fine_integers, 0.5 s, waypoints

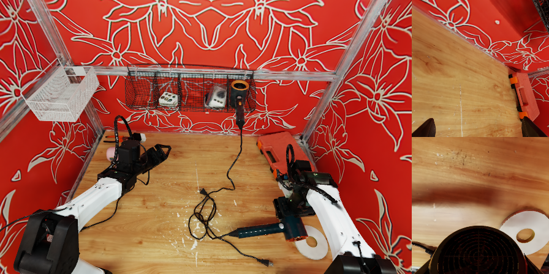R 236 -321 140, 5 -4 -100, 14 -99 4, 73. L 447 160 204, 79 -44 -43, 1 -69 72, 78. Camera -81 -18 876, 68 0 -73, 3 -100 2
23589,-32087,14019,30929,2147,792,7331,44706,16031,20410,21430,4516,10419,7813

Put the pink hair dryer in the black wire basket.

23568,-32076,13992,30927,2150,791,3221,38698,34353,9518,27392,2157,13064,6988
